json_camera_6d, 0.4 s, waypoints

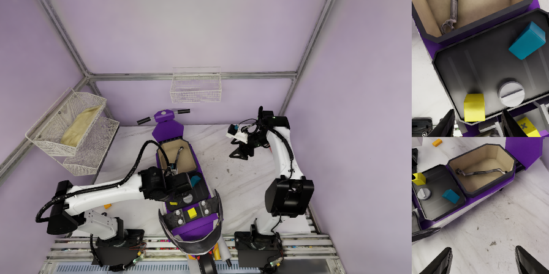R 120 54 747, -70 35 62, 21 -74 64, 71. L -138 243 722, 3 35 94, 100 4 -5, 47. Camera 869, -1 -65 -76
{"right": {"position": [0.120, 0.054, 0.747], "rotation": [-0.682, -0.581, -0.445, 0.206, -0.736, 0.645], "gripper": 0.071}, "left": {"position": [-0.138, 0.243, 0.722], "rotation": [0.059, -0.935, 0.350, 0.998, 0.043, -0.051], "gripper": 0.047}}

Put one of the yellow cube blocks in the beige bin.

{"right": {"position": [0.120, 0.054, 0.748], "rotation": [-0.681, -0.585, -0.441, 0.208, -0.731, 0.650], "gripper": 0.070}, "left": {"position": [-0.144, 0.248, 0.709], "rotation": [0.021, -0.947, 0.321, 1.000, 0.017, -0.016], "gripper": 0.048}}
